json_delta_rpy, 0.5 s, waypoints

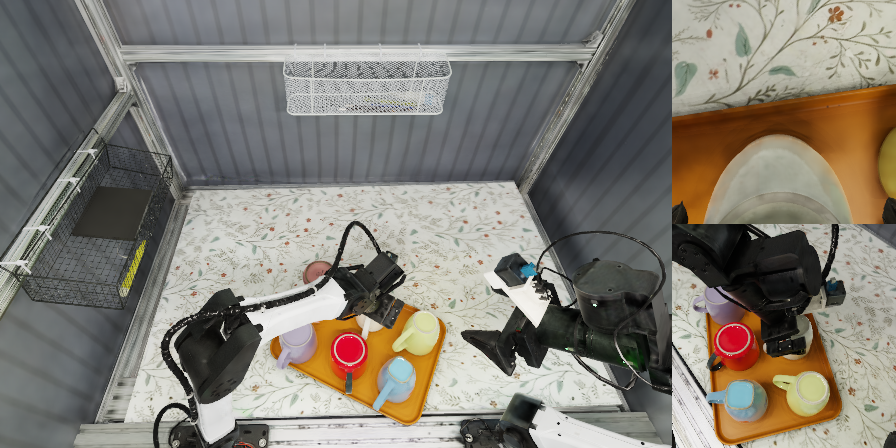R 121 -173 363, 52 59 -62, 76 -65 1, 97. L 279 -36 91, 39 -28 -88, -57 -82 1, 97. Camera -118 60 882, 63 -1 -78, -2 -100 -1

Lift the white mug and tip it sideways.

{"right": {"position": {"x": 0.0, "y": 0.0, "z": 0.2}, "rotation": {"roll": 0.0, "pitch": 0.1, "yaw": 0.0}}, "left": {"position": {"x": 0.8, "y": 3.9, "z": -22.9}, "rotation": {"roll": 1.5, "pitch": 1.3, "yaw": 0.0}}}
